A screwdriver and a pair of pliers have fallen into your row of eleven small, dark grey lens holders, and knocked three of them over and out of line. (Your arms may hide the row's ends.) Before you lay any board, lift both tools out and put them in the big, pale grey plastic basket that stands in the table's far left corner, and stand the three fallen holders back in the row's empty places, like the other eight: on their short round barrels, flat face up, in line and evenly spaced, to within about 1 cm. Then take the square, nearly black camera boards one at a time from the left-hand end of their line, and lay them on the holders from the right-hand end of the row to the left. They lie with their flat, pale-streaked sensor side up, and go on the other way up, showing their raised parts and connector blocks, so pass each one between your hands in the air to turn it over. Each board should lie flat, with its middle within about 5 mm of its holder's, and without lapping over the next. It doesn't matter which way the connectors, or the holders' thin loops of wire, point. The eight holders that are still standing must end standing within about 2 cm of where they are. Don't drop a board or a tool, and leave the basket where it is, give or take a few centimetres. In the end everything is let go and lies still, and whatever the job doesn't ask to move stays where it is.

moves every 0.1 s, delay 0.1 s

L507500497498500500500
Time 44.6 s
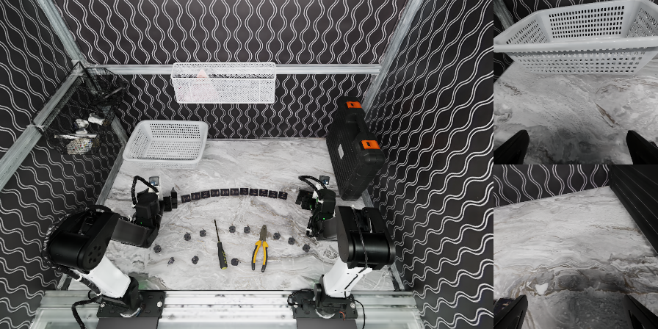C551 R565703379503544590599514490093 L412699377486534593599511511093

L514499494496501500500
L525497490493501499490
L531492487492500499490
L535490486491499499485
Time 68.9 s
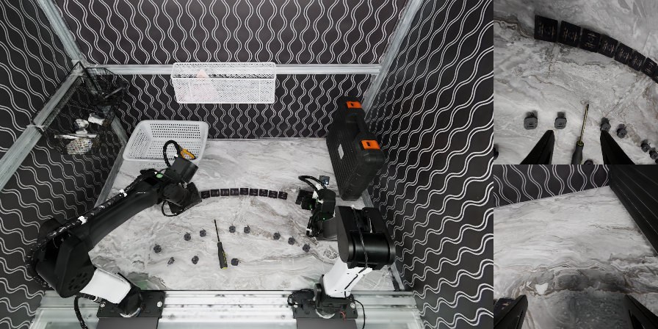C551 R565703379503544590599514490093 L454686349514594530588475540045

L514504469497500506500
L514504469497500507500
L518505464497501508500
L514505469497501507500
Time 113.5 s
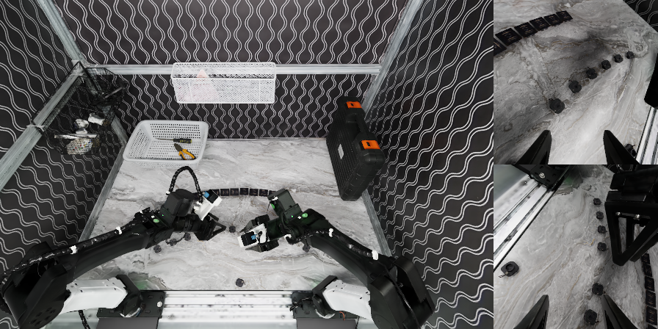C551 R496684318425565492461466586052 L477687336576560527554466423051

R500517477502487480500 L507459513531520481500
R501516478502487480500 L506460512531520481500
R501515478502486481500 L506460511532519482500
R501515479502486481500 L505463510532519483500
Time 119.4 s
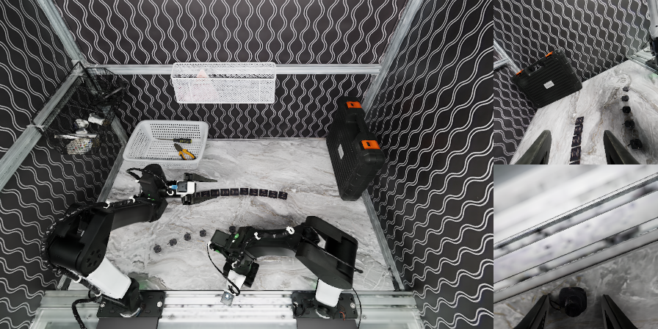C551 R491715296491597476407500537038 L474661353600501500500548412051

R502501499499500499480
R502501499499500498494
R502501499499500498494
R502501499499500499494
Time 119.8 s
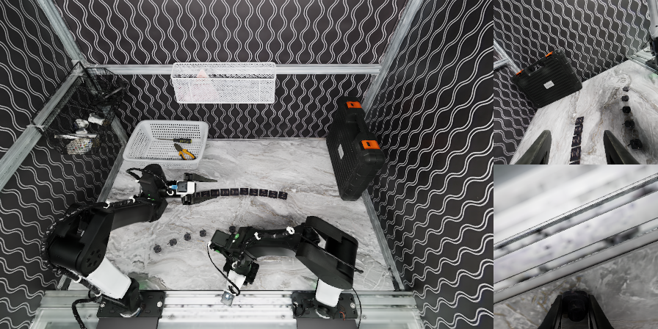C551 R491715296491597476407500537024 L474661353600501500500548412051

R502494499499500499504
R502488499
R502479499499503500500
R501470499499506501500
R497465501498513506500
R494464503497520509500
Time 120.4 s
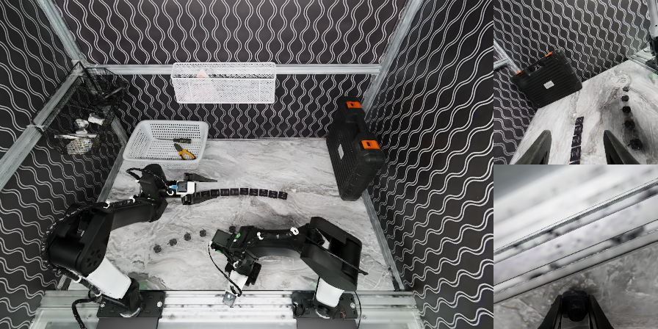C551 R493711296491597476408501540024 L474661353600501500500548412051

R493468505496524510500
R496473507494527509500
R497479509493528509500
R495480511492528510500
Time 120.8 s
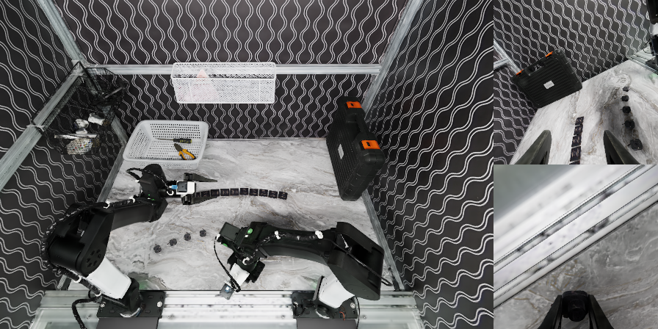C551 R493704298477595478420495560024 L474661353600501500500548412051

R493479513493528511500
R491478515493527512500
R490478516493527513500
R490478517492527514500
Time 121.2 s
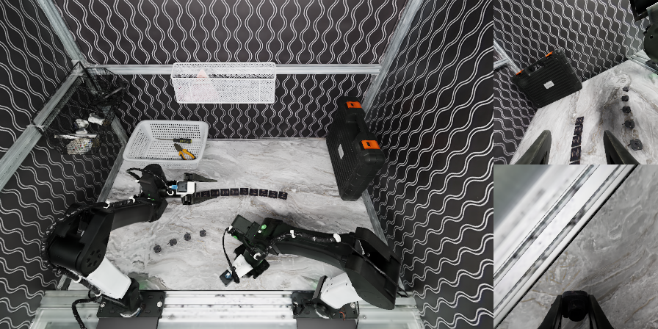C551 R494700302465592480439494579024 L474661353600501500500548412051

R490478517492526514500
R489477518492526515500
R489476518492525515500
R489476519492525516500
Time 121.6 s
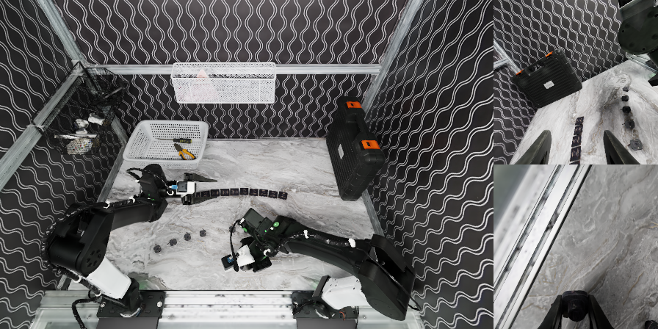C551 R495697306452586485462495592024 L474661353600501500500548412051

R489475521491525517500
R489475521491525517500
R489473522491524518500
R489472523491523518500
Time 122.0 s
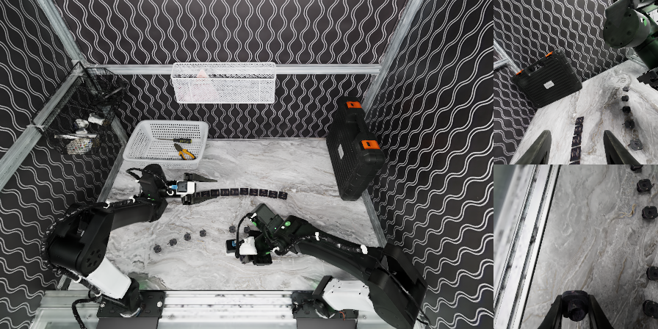C551 R495694311440580491487501599024 L474661353600501500500548412051

R489471524491523519500
R489471525491523520500
R490470525491522521500
R490468526491521521500
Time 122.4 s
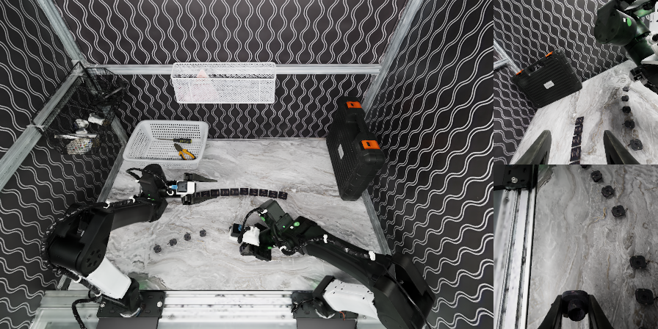C551 R495690317430571499510511599024 L474661353600501500500548412051

R490466528491520522500
R490465528492519523500
R491465529491519524500
R491463529492518524500
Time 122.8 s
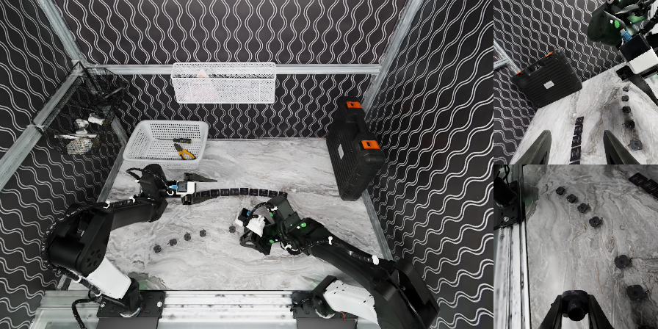C551 R495687324421560507528526592024 L474661353600501500500548412051

R491461531492517525500
R492459532492516526500
R493458533491514527500
R493458533491513527500
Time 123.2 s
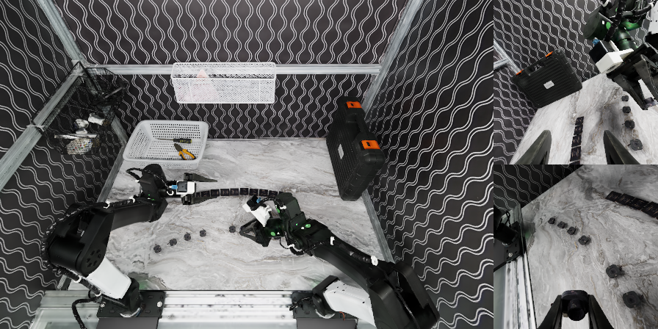C551 R495682331413546516538543582024 L474661353600501500500548412051

R493458534490511527500
R493457534491509527500
R494455535491507528500
R494453535491506528500
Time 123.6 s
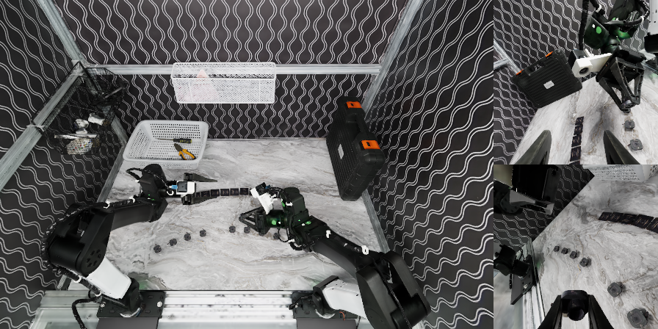C551 R495677340408531522538564567024 L474661353600501500500548412051

R494451536491503528500
R493448537491501528500
R486447533493496527500 L505501499500496498509
R480445527495493526500 L510502498500493496509
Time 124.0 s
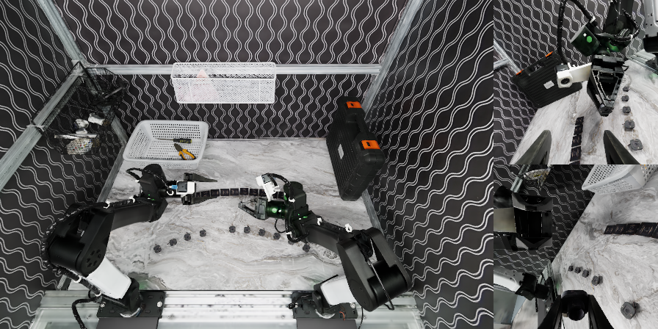C551 R493674350404516522525583550024 L474661353600500500500549413054

R483451517500493520500 L510503497500493496505
R486458508503493516500 L515504497498494496500
R487464503505494513500 L516504501498494496500
R486470502505494511500 L517506502497494497500
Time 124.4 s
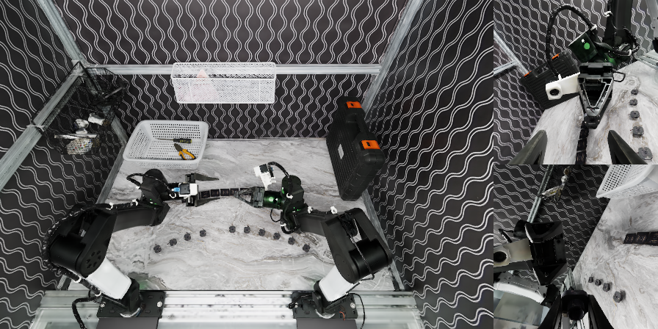C551 R488669354401504516511589544024 L477659353600496506507551414059

R488474503505495509500 L515510502496495498500
R492474504507497507500 L512512503495496499500
R495474505508499506500 L511513503495497500500
R497476505509500505500 L510513503495498500500
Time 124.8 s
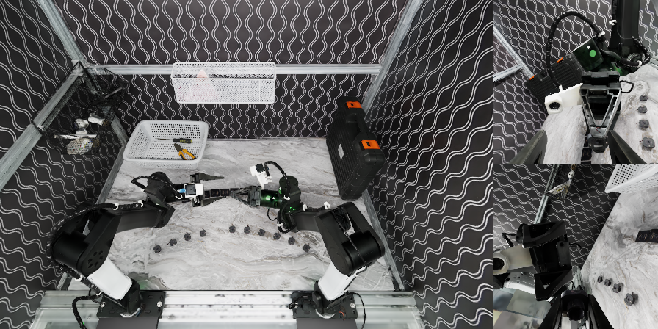C551 R486668353401501513506591541024 L481658353599493509511551415059

R497477505509500505500 L510512502496498501500
R497478505509500505500 L510511503496498501500
R497478505508500505500 L510509503497499501500
R498481504507500504500 L508510503497499501500
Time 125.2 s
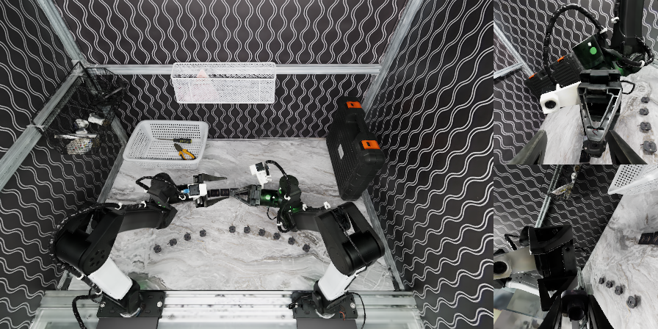C551 R485665354401498512504590544024 L483659353599493510512550414059

R499489503505500502500 L506510503497499501500
R500496501 L504511503497499501500
L504511502497500501500
L504511502497500501500
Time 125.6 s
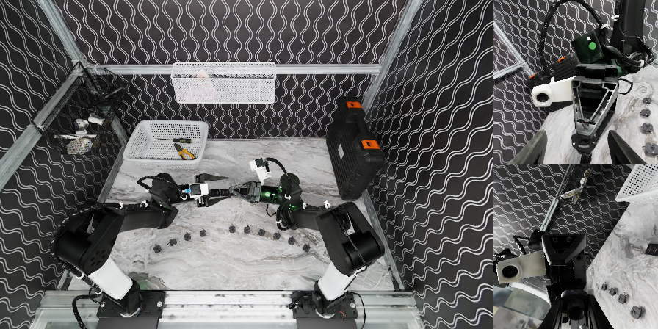C551 R485662354401495512502588548024 L484659353599493511513550414059

L504510501497500501500
L503507501
L502503500
hold
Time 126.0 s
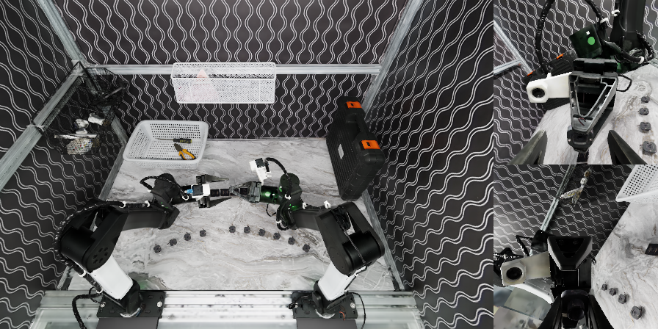C551 R485662354401495512502588548024 L485661354599494511513548413059

hold
hold
L500501500500500500460
L500500500500500500460
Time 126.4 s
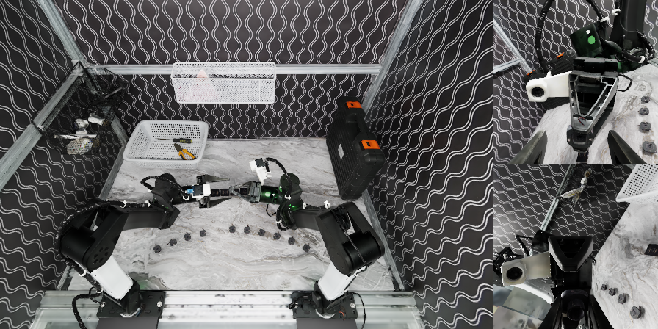C551 R485662354401495512502587549024 L485661354599494511513548413043

L500500500500500500475
hold
hold
R500502499
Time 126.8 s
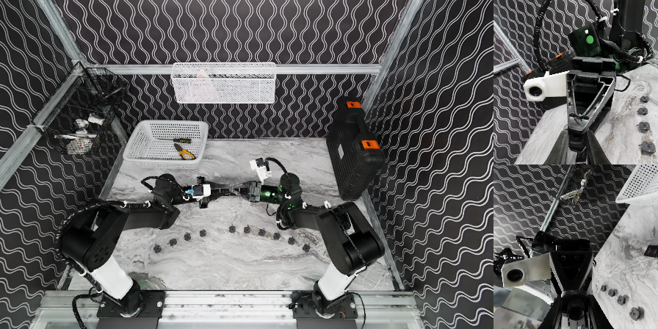C551 R485662355401495513502587549024 L485662353599494511512548413019

R500502499
R499502499
R500502499499500500527
R500502499499500500527
R500501499499500500518
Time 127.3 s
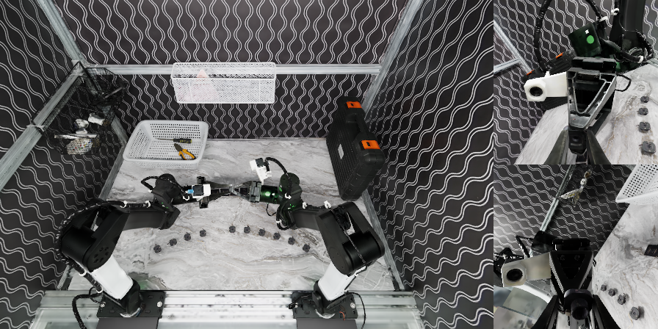C551 R485662354401496512502587548049 L485662354599494511513548413018

hold
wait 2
R501500500 L493500498
R503500501 L487501497
R506500501 L483501496499499504500
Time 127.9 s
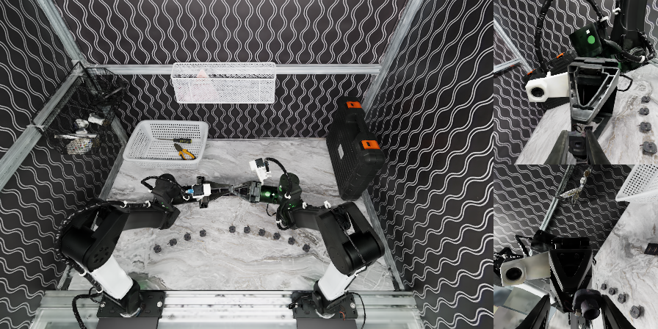C551 R485662354401496512502588548049 L485661354599494512513548413018

R508499501 L480502495498498507500
R510499501 L480502493497497510500
R512498501 L481506493496496513500
R514497501501501500500 L482519492493496516500
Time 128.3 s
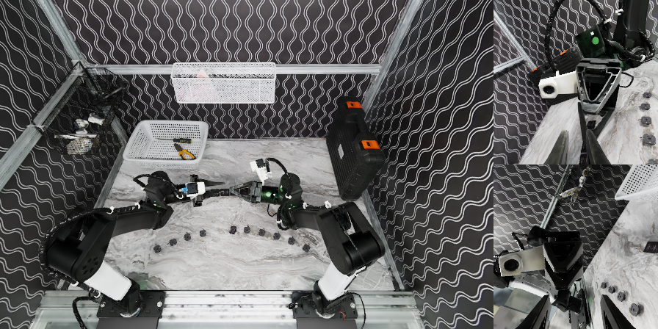C551 R487663355401496512502588547049 L479658354599499516514549414018

R515495500502502499500 L484527492491496518500
R516494500503504498500 L487533492490496521500
R517493500503505497500 L489534492491496522500
R518496501503506496500 L490533491492496525500
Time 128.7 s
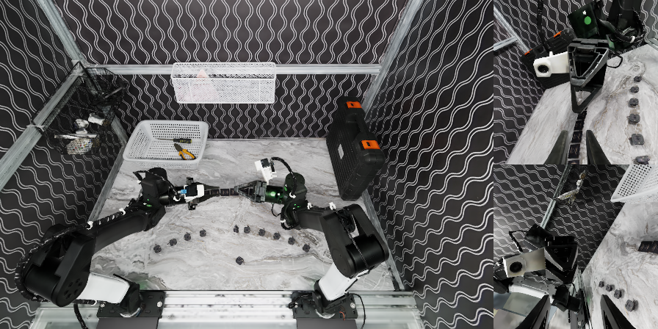C551 R491662355401497515505588547049 L475664352597517520510545411018

R519501503503507495500 L492534488492497527500
R520506505502508494500 L493535485492498529500
R520508506502509493500 L495537483493500530500
R520508507502509493500 L493537482493501531500
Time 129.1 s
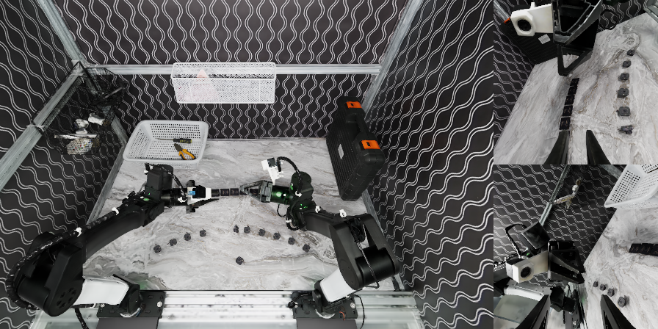C551 R496662355402502520511587549049 L474672350589541522503541409018

R520509508502509492500 L492536483494502531500
R520510508502509492500 L492536484493503531500
R520511508502510492500 L492538484493504532500
R520511508503510492500 L491538483493504532500
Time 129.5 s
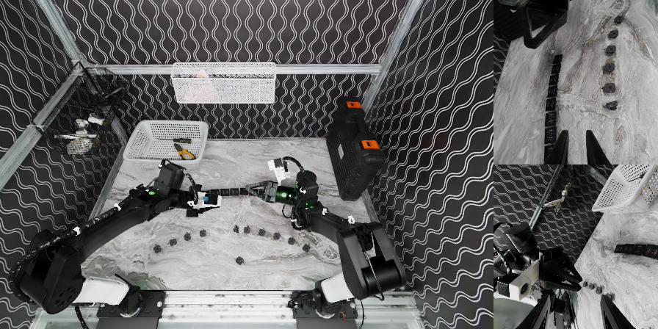C551 R501664357404508527521585549049 L474680347574565518491537407018

R520511508503509492500 L490536483493505532500
R519511508502509492500 L489533484494506531500
R518510508502508492500 L488532485494507531500
R517509507502508493500 L487531485494508531500
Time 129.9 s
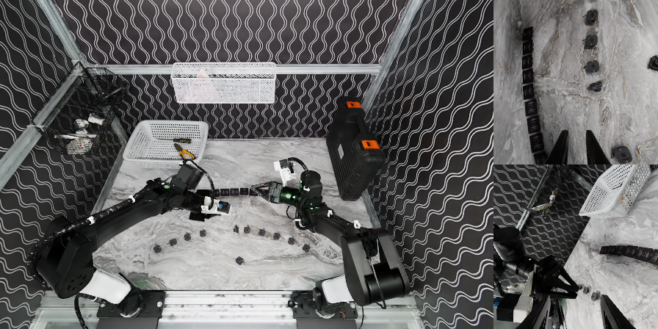C551 R506668360407514535530583548049 L474688345553584512477528407018

R516508506503507493500 L487530485494508531500
R515506506503507494500 L487528485494509530500
R514505505503506494500 L486527486494509529500
R511504504502505495500 L485520487495507523500
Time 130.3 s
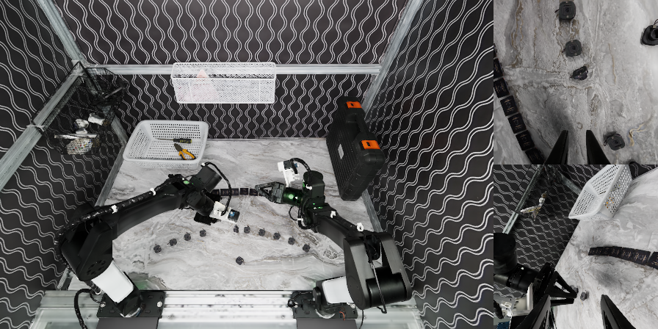C551 R510670361410518540537580547049 L474696343530595507464518409018

R510503503502504496500 L485517488495507521500
R509501503502504497500 L486514489495507519500
R509500503502503497500 L489513491495507517500
R508499503502503497500 L489513490494506515500
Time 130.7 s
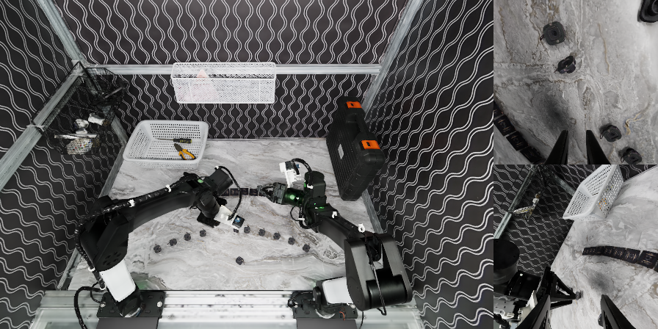C551 R511671362412521542541579546049 L473700343514599505457510410018

R508499502502503497500 L488512489494506514500
R508498503503503497500 L489511489494505512500
R508497504503503498500 L490511489494505511500
R508497504503503498500 L491510489494505510500
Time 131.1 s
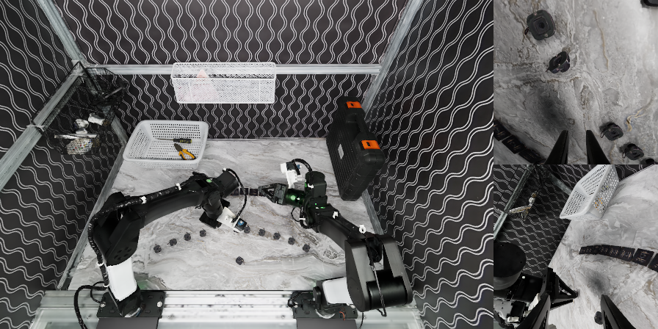C551 R512672362413523543543579545049 L472703343505600503454505412018

R506496503503503498500 L491507490495504508500
R505496503503502499500 L492504490495503506500
R505495502503502499500 L492502490495503505500
R504495502503502499500 L493502489495503504500
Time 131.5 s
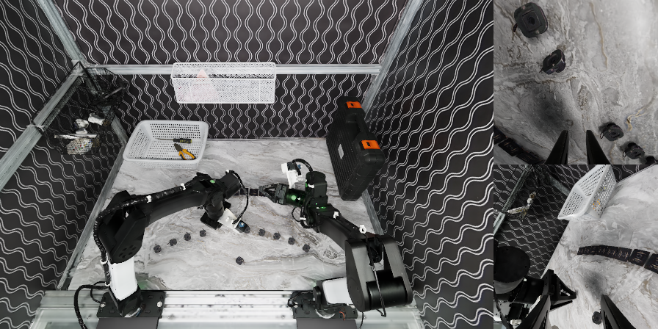C551 R513673362413523544544578545049 L472704343502600503453504412018

R503495502503502499500 L493502490495503504500
R502497501 L494503490495502503500
L496502493496502502500
L498501495
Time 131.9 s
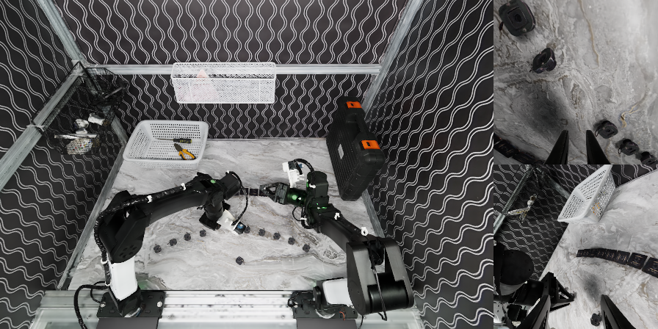C551 R514671363414523546545576546049 L470704341499600500451499413018

L500500497
hold
hold
hold
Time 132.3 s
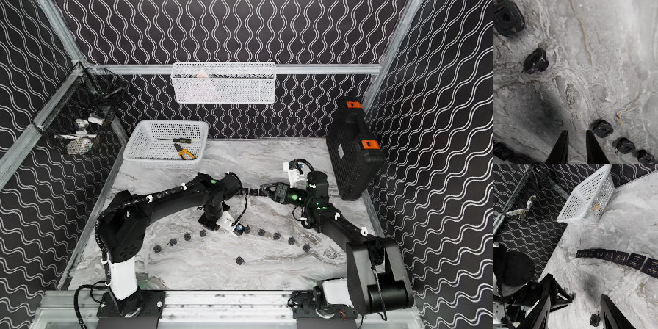C551 R514671363414523546545576546049 L470704340498600498450498413018

hold
hold
hold
R506503502500503498500 L506500502501494502512
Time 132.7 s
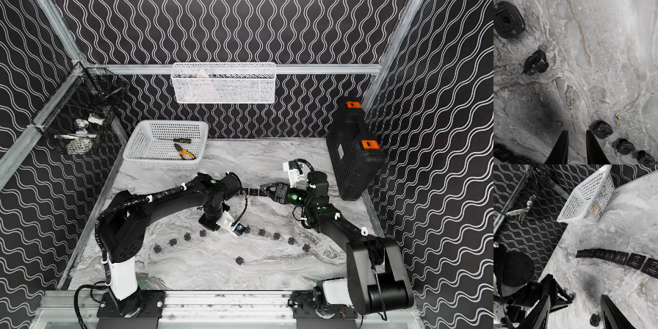C551 R514671363414523546545576546049 L470704340499600498450498413018

R513506504501506495500 L512500502501489503512
R524512509502512491500 L519501503502482505526
R531517511503515487500 L520503503502476508519
R537521513503518485500 L518503503502472510512
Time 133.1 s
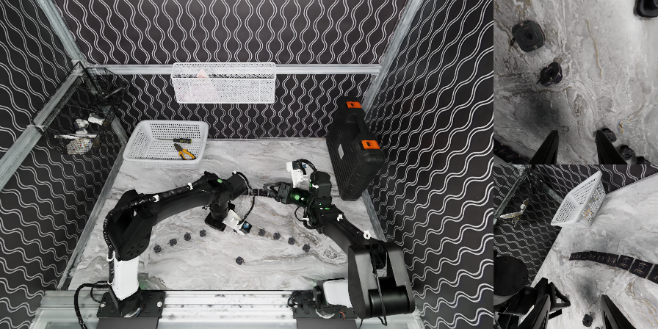C551 R520673365420527554554572544049 L477704341497600499459498409047

R537522514503518484500 L515502503502472510500
R529518511502514487500 L506502501502476509500
R525516510501512488500 L503501501502478509500
R522513508501510489500 L501501501502480509500
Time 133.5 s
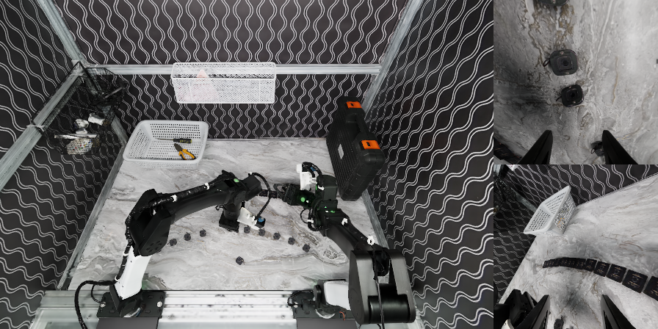C551 R530677368434535566569563536049 L484705342492600499480497402048

R520512507501510490500 L503501502502482508500
R518511506501508491500 L502502501502485508500
R513509504501506493500 L498502500501488507500
R511507504500505494500 L498502501501490506500
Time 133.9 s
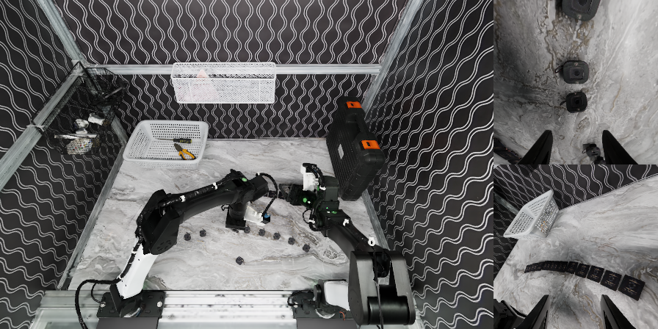C551 R535680370443540572577556530049 L488704342488599498493497400048

R510507503500505495500 L497502501501490506500
R510506503500505495500 L499502502502490506500
R510506503500505496500 L500502501502490506500
R510506503501504496500 L500503501502491506500
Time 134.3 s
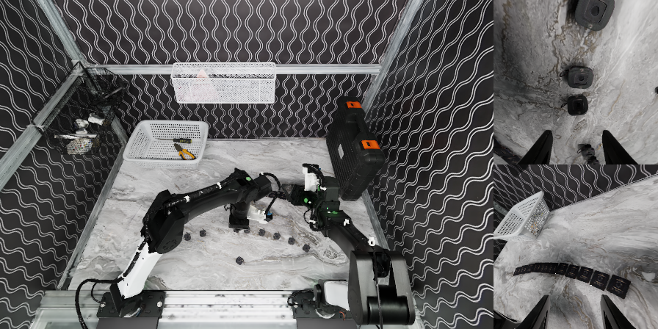C551 R538681371448542575581552527049 L489704342487599497501497400048

R508505503500503497500 L498502501501493506500
R505503502500502498500 L495502501501494505500
R502502502 L493502501501496505500
R501501502 L493502501502497504500
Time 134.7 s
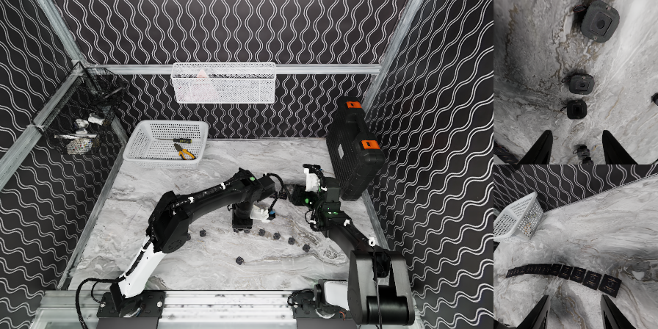C551 R539682371451543576583550525049 L490704342485599496505497400048

L494502502502498504500
L494502502502498504500
L495502502501498503500
L496502501
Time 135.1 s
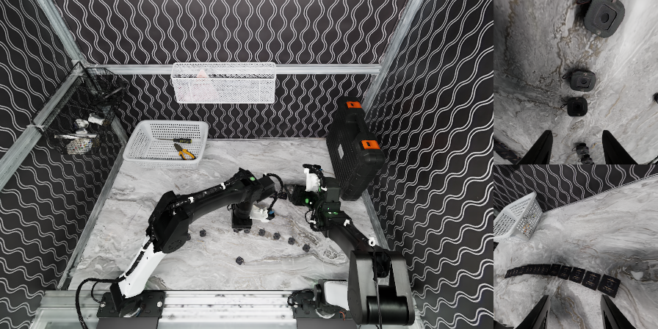C551 R540682371452543576583550525049 L489704342483598497507498400048

L498502500
hold
hold
hold
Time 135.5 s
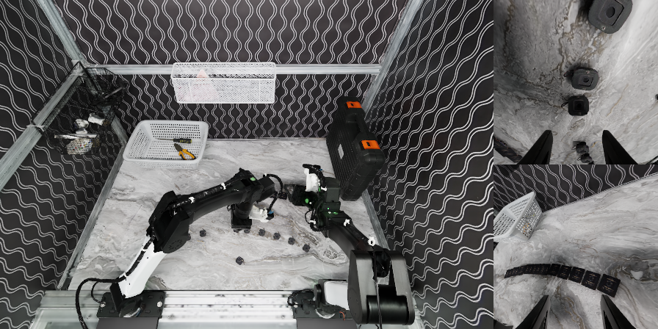C551 R540683371452544576583550524049 L489705342482598497508499400048

hold
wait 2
L505506502501493498500
L509511504502486496500
L508518505502484497500
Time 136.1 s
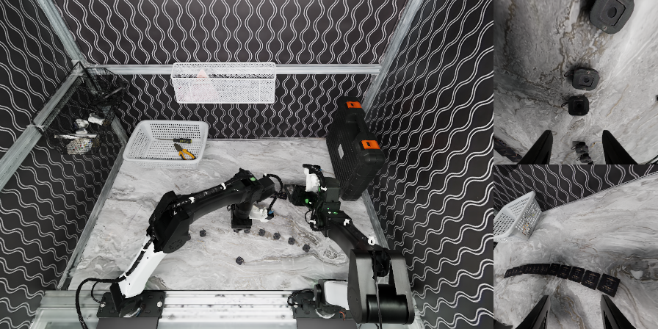C551 R540683371452544576583550524049 L489705343482598498512500401048

L506521504501486498500
L504518501500490498500
L502516500499494498500
L501512500499496498500
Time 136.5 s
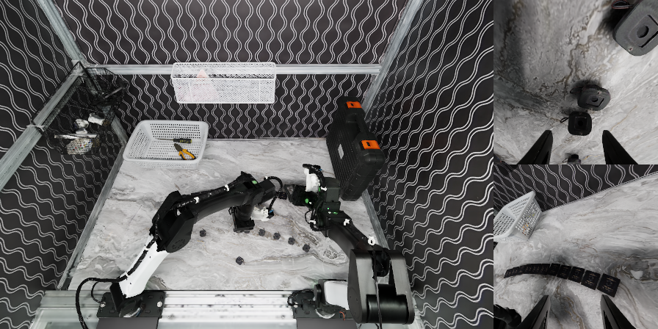C551 R540683371452544576583550524049 L490711343482598497522501402048

L501511500499497498500
L501509501500497498500
L500509500499498499500
L500509500
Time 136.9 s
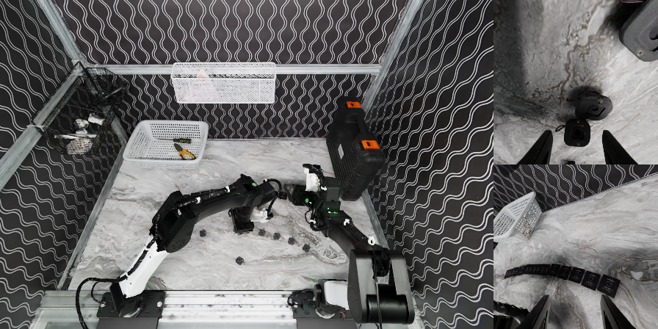C551 R540683371452543576583550525049 L489713342482598496524500403048

L499508500
L497508498
L498505499
hold
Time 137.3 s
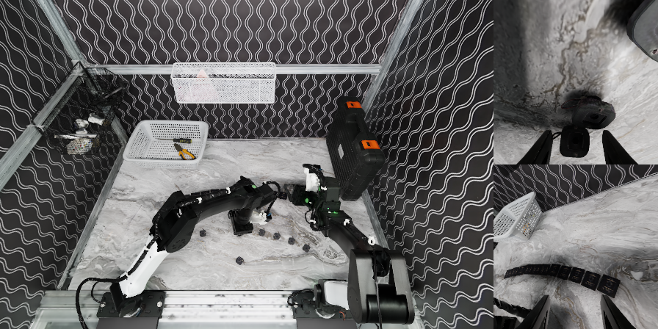C551 R540683371452543576583550525049 L488716341480598495524499403048

L503497503500499497500
L503497503500499497500
L502496502
L502496503
